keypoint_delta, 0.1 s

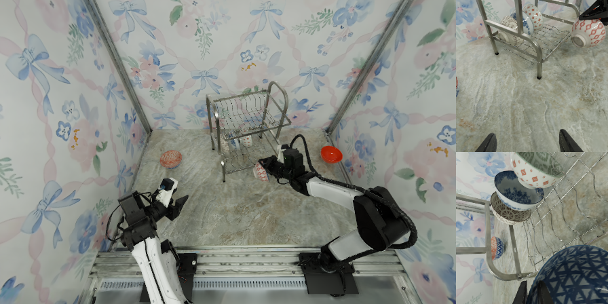R 159 713 514, -58 46 67, 59 81 -5, 10. L -180 666 327, 50 41 77, 84 0 -55, 55. Camera 877, 0 78 63, 100 -1 0

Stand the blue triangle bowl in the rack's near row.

R494480504500489504487475508 L500500500504500498496500503
